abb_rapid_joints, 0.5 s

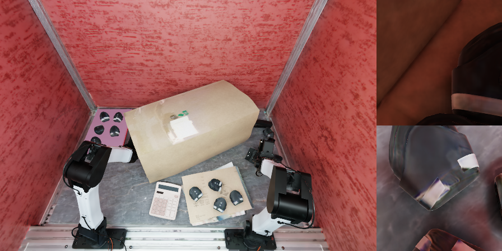R joints -14 91 40 0 10 14, 352 -429 39, 55 -33 -77, -52 -85 0, 90. L joints -18 114 56 20 13 8, 457 117 31, 66 -44 -61, -54 -84 2, 54. Camera -122 -45 878, 64 -1 -77, 0 -100 1
T_ROB_R: MoveAbsJ [-14.2,90.9,39.9,-0.1,10.0,13.7], vmax, fine, tool0;
T_ROB_R: g_MoveTo 89.7;
T_ROB_L: MoveAbsJ [-17.7,114.0,55.8,20.0,12.6,7.8], vmax, fine, tool0;
T_ROB_L: g_MoveTo 54.4;

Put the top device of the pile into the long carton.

T_ROB_R: MoveAbsJ [-14.8,95.3,39.6,3.6,9.2,12.9], vmax, fine, tool0;
T_ROB_R: g_MoveTo 91.0;
T_ROB_L: MoveAbsJ [-18.5,114.9,56.5,21.6,10.7,7.2], vmax, fine, tool0;
T_ROB_L: g_MoveTo 65.3;
